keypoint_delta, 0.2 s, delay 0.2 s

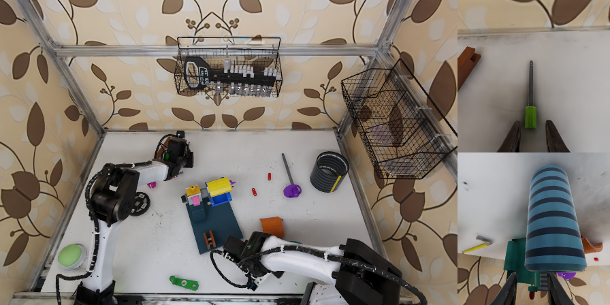R 143 828 265, 44 80 42, -72 3 70, 31. L -204 869 688, 5 64 76, 100 0 -7, 24. Camera 901, -1 78 63, 100 2 0

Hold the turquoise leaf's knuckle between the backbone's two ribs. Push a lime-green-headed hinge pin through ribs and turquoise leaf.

R505514511494502505500500499 L500515514494501500503501499
